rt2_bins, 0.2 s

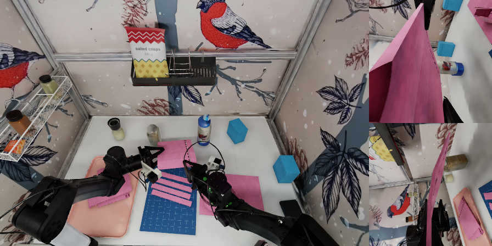R 299 -40 213, 77 63 -10, -14 1 -99, 2. L 353 63 197, 48 -87 -8, -15 0 -99, 36. Camera -86 -64 875, 67 4 -74, 4 -100 -2

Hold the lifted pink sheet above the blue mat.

0 128 128 128 128 128 128 255 128 128 128 127 128 128 255
